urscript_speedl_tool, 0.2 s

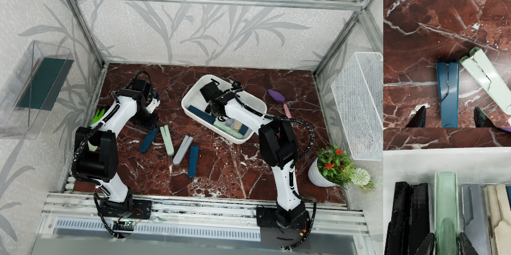R 171 872 585, 34 75 57, 82 5 -57, 25. L -174 861 474, 11 99 13, 92 -5 -39, 52. Camera 950, 1 88 47, 100 -1 0

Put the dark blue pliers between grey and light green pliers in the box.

speedl(in_tool([-0.043, -0.003, 0.047, -0.08, -0.04, -0.05]), a=5) # right
rq_move(216) # right
speedl(in_tool([0.002, -0.009, 0.095, 0.03, 0.09, -0.01]), a=5) # left
rq_move(115) # left
